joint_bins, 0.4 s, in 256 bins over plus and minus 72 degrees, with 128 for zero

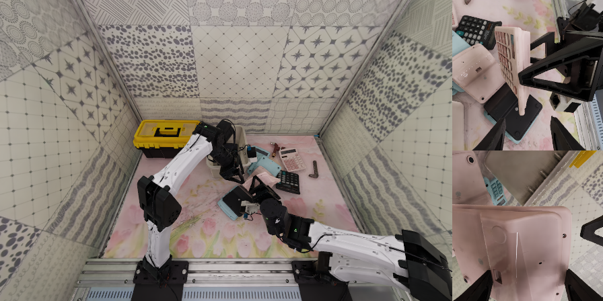R joints 63 71 35 15 55 -112, 273 -84 203, 97 8 -23, 12 66 74, 78. L joints -32 117 121 -86 41 56, 288 -2 234, -27 -63 -73, -96 11 26, 49. Camera -44 60 799, 63 0 -77, 0 -100 0

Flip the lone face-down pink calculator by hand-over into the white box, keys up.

128 128 128 127 128 128 158 128 128 128 128 128 128 139
